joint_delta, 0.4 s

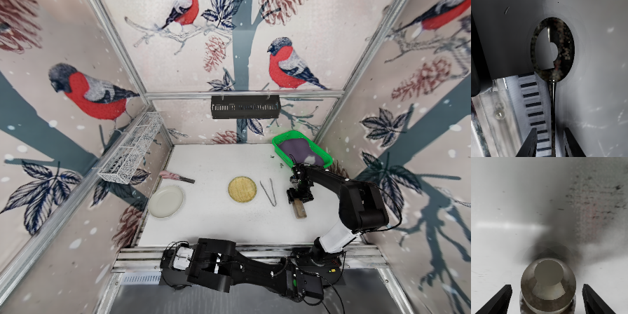R joints 6 101 62 -62 0 3, 250 -281 35, -19 -2 -98, 5 -100 1, 75. L joints -100 123 87 -39 0 1, -80 -149 22, -5 -26 -96, -98 19 0, 29. Camera -52 63 795, 64 0 -77, -1 -100 -1

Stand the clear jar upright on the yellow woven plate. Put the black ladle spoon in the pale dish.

R498505499466496497501 L497500487508498501499
